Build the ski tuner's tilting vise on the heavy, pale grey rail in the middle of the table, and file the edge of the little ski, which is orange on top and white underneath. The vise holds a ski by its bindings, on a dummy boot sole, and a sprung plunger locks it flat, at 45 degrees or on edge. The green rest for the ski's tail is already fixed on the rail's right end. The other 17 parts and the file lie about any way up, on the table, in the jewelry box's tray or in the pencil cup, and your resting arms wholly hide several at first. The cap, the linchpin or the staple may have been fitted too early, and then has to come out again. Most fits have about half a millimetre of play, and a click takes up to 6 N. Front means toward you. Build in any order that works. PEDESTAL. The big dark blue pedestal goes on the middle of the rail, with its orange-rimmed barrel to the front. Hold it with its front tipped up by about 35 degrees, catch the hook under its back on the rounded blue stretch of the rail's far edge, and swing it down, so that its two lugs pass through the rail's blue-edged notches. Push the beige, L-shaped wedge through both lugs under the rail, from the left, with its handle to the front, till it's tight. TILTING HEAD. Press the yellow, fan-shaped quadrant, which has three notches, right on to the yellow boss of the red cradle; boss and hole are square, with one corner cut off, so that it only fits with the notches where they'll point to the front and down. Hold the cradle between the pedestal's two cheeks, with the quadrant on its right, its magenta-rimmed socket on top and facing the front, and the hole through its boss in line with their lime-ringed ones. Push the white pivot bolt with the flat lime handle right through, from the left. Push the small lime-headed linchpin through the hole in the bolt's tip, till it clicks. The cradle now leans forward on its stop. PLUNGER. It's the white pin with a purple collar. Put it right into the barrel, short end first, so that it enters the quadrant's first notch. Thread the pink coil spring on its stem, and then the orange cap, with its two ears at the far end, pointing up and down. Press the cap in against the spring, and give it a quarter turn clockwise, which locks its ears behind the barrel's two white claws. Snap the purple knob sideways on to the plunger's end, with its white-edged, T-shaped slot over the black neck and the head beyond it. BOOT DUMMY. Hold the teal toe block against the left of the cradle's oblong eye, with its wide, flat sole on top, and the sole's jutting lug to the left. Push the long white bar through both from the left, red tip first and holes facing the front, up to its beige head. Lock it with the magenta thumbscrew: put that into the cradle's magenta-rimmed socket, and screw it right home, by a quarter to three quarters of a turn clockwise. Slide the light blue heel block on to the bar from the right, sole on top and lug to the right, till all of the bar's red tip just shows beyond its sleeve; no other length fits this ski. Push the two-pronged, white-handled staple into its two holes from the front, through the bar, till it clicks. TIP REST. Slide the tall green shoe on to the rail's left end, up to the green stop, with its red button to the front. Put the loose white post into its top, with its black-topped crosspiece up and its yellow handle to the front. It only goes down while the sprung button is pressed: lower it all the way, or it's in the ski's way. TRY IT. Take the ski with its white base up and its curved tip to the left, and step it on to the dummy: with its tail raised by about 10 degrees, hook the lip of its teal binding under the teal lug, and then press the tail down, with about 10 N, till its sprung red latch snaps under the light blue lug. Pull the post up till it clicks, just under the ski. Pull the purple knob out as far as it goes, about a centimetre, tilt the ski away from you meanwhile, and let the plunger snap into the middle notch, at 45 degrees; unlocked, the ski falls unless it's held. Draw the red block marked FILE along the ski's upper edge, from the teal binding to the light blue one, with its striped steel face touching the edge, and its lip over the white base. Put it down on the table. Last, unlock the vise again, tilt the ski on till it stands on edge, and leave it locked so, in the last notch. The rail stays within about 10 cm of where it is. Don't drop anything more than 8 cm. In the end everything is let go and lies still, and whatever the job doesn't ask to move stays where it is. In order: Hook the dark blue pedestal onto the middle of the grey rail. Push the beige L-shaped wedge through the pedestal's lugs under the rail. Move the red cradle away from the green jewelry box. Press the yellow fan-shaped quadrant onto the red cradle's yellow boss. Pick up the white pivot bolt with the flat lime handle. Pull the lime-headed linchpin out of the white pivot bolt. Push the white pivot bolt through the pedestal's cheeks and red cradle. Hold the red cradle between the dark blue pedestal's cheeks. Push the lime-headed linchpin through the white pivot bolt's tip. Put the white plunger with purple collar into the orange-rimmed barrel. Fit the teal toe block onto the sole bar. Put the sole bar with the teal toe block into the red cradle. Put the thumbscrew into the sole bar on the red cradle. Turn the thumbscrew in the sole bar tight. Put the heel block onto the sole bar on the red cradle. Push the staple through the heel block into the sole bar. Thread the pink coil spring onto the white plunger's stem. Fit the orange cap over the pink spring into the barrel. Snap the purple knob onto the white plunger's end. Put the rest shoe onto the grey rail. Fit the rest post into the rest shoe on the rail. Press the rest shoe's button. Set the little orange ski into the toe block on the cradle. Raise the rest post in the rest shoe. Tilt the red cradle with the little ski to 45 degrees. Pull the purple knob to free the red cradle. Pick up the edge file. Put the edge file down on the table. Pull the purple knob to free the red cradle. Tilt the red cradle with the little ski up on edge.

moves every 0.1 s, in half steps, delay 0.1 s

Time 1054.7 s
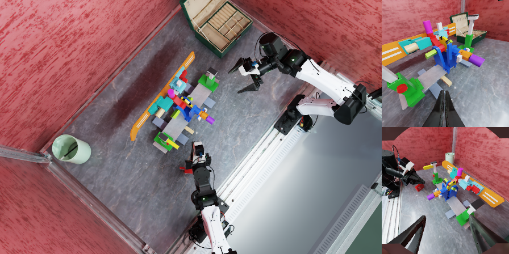C578 R539770351416541464460498592077 L499802300482534592598513515000

L481540540507524530500
L481534538509524530500
L487526534510522528500
L488516532510518526500
L488502530512516523500
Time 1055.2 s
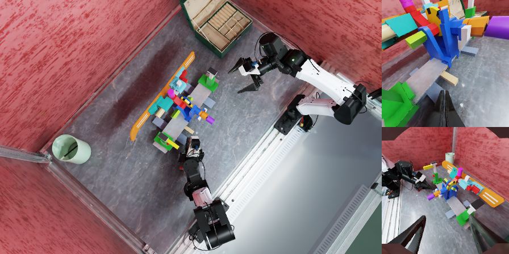C578 R539770351416541464460498592077 L495817306489537592597524502000

L491488522511512518500
L491494514508508515500
L495504509505508512500
L494518506499506508500
L494520504498506508500
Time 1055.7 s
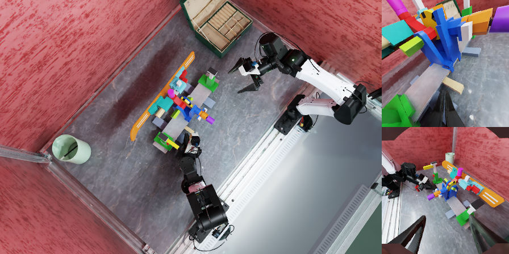C578 R539770351416541464460498592077 L493817310491533594595531498000

L494514504499504508500
L494516504499504508500
L493520502498504506500
L494516500498504506500
L497508497
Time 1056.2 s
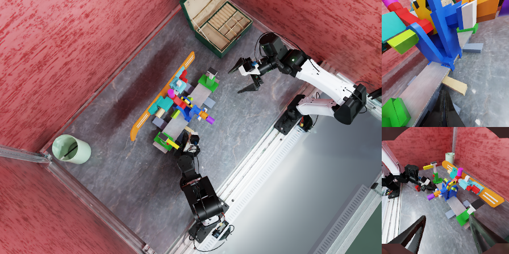C578 R539770351416541464460498592077 L491820312491533594594535496000

L501504496
L502506494
L502508494
L502510494
L502510494
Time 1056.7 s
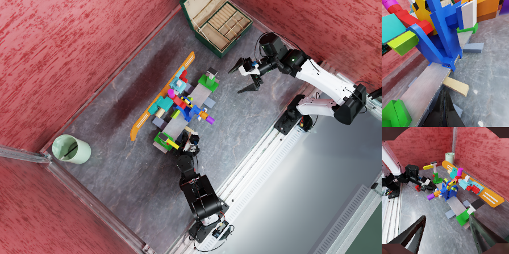C578 R539770351416541464460498592077 L491820312492532594593536496000

L502508494
L502506494
L502506494
L502504494
L502504494
L501504496
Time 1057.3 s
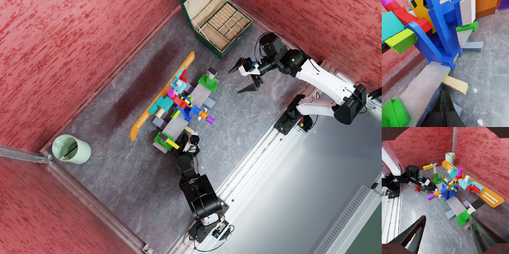C578 R539770351416541464460498592077 L492821311492533594593536495000

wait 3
L506500506
L511500510
L511500512
L508498513
L505498516
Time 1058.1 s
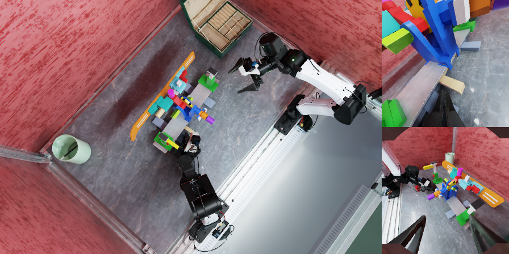C578 R539770351416541464460498592077 L493821312493533594593536494000

L503496516
L504496520
L503494522
L501494521
L502492520
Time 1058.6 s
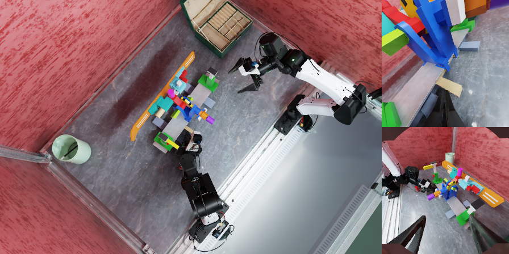C578 R539770351416541464460498592077 L494822313492534594593537495000

L503492518
L503492516
L503492516
L503492516
L504492514
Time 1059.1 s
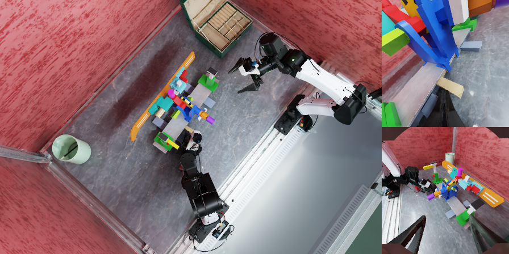C578 R539770351416541464460498592077 L493822313490534593593537496000

L506492513
L507492511503504499500
L507492511503506499500
L510492509504506499500
L519486512507510498500
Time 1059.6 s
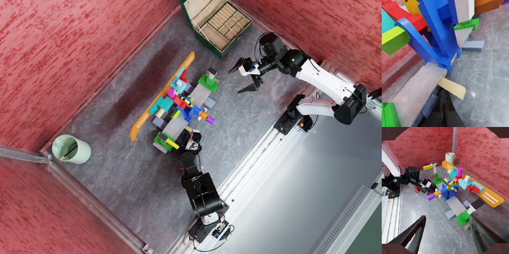C578 R539770351416541464460498592077 L493822314490535593593536497000

L528480517509516499500
L536474520511520499500
L543472522511524497500
L547470524513526498500
L547468524513526498500
L551466525513528498500
L557464527516532497500
L562460529516534497500
L566458530518536497500
L566458530518536497500
L566458530518536497500
L564458529518536497500
L564458529518536497500
L564458529518536497500
L564458529518536497500
L566458530518536497500
L566458530518536497500
L545470523513526498500
L527480515509516499500
L512492508507508498500
L497502501503498499500
L499484485504496495500
L500466468505496491500
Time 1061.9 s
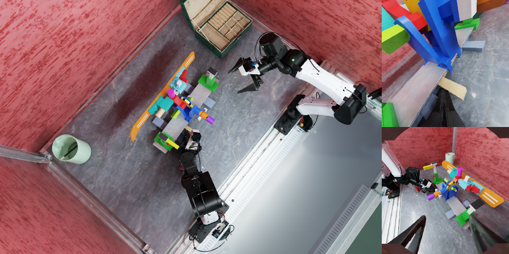C578 R539770351416541464460498592077 L493822314489535593594535498000

L515430446509492484500
L530408428512488476500
L540404421510482470500
L542420421503478463500
L539446418495474456500
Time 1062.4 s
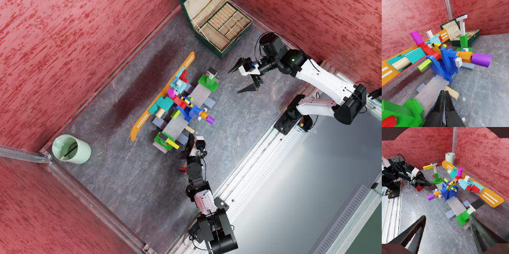C578 R539770351416541464460498592077 L501794305490515598596526506000

L531470416486470453500
L523482415480468451500
L516474417481468454500
L494500439479470468500
L476534463475474481500
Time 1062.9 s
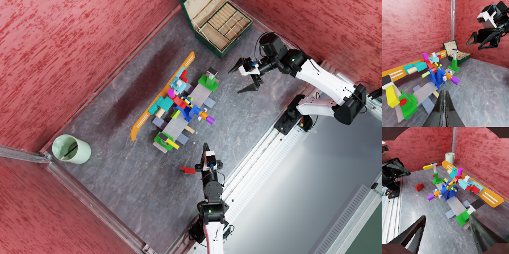C578 R539770351416541464460498592077 L513773291488508599599499512000

L466560483473476491500
L473546487480482498500
L480526491490488499500
L483518493494490500500
L489510494496494501500
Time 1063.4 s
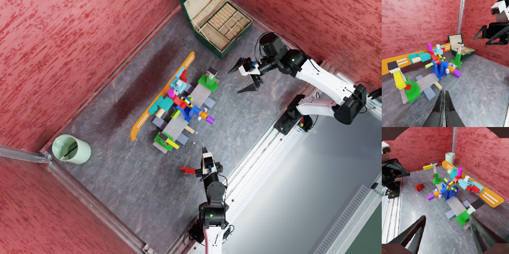C578 R539770351416541464460498592077 L510780289481520596598497520000

L491506495
L495504496
L498500499
hold
hold
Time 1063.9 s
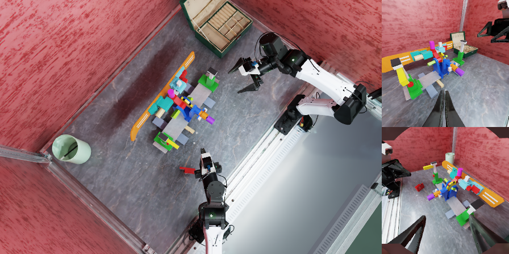C578 R539770351416541464460498592077 L509781289478522595597498523000

hold
L502498501502500501540
L502498501502500501540
L500498500502500501540
L500500500502500501531
L502500501502502501523
L502500501500502500509
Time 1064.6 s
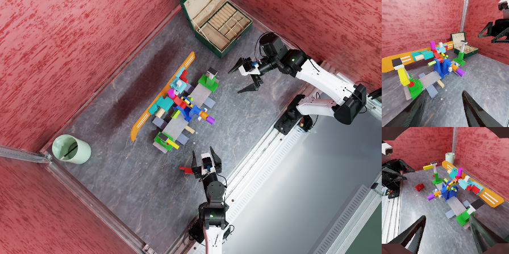C578 R539770351416541464460498592077 L509781289478521595597498523068

hold
L504496501
L502496501
hold
hold
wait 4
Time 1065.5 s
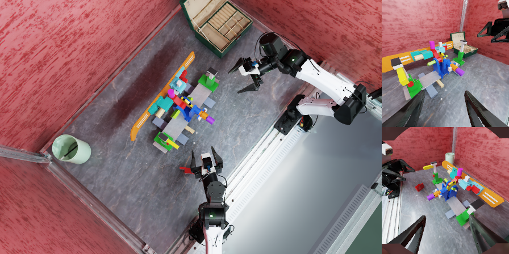C578 R539770351416541464460498592077 L509781289479521595597498522069

hold
hold
hold
hold
hold
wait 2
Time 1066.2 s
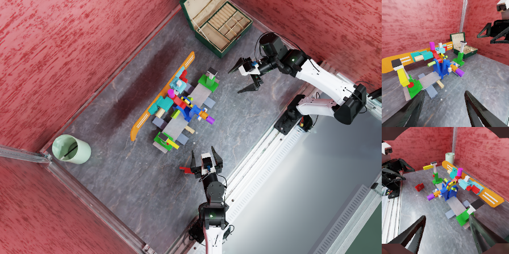C578 R539770351416541464460498592077 L509780289478521595597498522069

hold
hold
hold
hold
hold
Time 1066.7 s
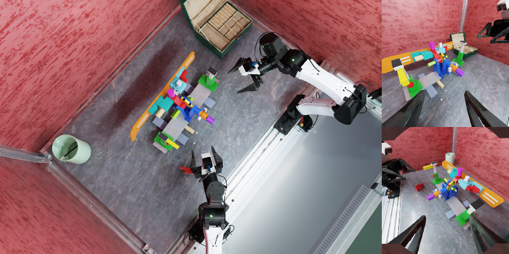C578 R539770351416541464460498592077 L509781289478521595597498522069

hold
hold
hold
hold
hold
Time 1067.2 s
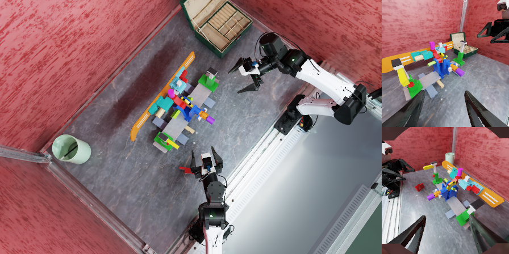C578 R539770351416541464460498592077 L509781289478521595597498522069

done
